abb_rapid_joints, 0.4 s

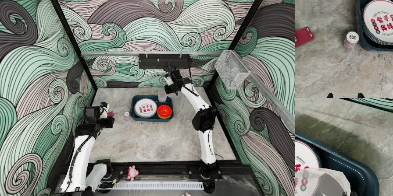R joints 18 133 135 -58 -7 -1, 540 -102 189, 50 29 -82, 38 -92 -9, 6. L joints 5 53 54 -51 13 0, 260 284 214, 64 -19 -74, -8 -98 18, 29. Camera -125 53 884, 65 0 -76, 0 -100 0
T_ROB_R: MoveAbsJ [17.7,133.2,135.3,-57.8,-7.0,-0.7], vmax, fine, tool0;
T_ROB_R: g_MoveTo 5.7;
T_ROB_L: MoveAbsJ [4.9,53.4,54.0,-50.6,12.8,0.1], vmax, fine, tool0;
T_ROB_L: g_MoveTo 28.7;

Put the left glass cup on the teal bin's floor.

T_ROB_R: MoveAbsJ [17.6,131.2,128.2,-52.5,-6.9,-0.7], vmax, fine, tool0;
T_ROB_R: g_MoveTo 0.0;
T_ROB_L: g_MoveTo 29.6;
